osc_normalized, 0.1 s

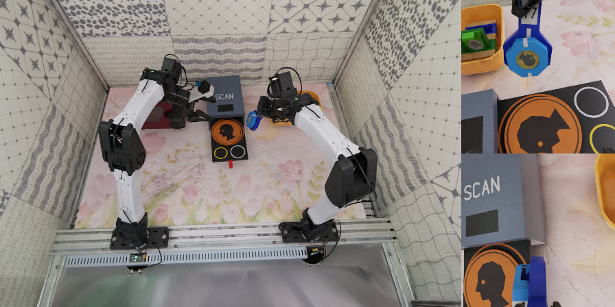R 400 -155 224, 59 26 -76, -3 -94 -34, 15. L 400 38 233, -7 -85 -52, -99 13 -8, 81. Camera -187 -10 941, 49 -2 -87, -4 -100 0

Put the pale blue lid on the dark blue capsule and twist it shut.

[-0.027, 0.076, 0.004, 0.031, -0.005, 0.002, 1.00, 0.000, 0.000, 0.000, 0.000, 0.000, 0.000, -0.82]
